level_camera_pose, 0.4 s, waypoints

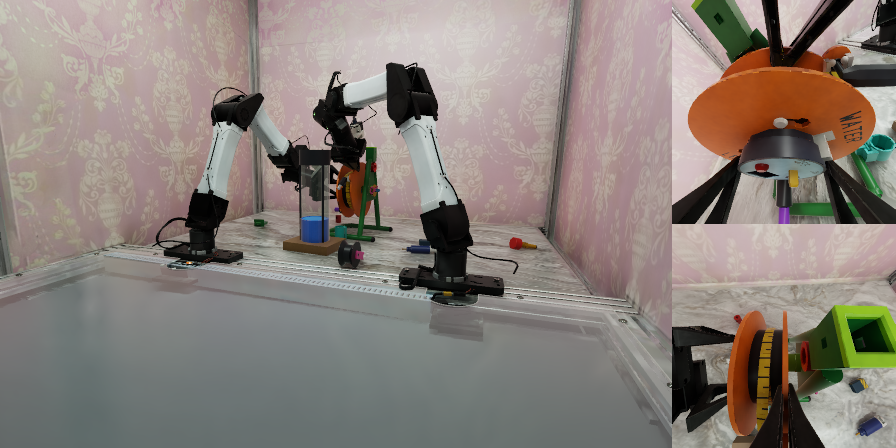R 62 55 1206, 34 70 63, 90 -5 -44, 5. L 15 123 1269, 93 26 -27, -36 47 -81, 82. Camera 273, 0 19 98, 100 0 0
R515514552534570563590495456005 L504531567593526473464547419082

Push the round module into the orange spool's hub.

R513513552531569565590500457000 L507530565592525471462547420040
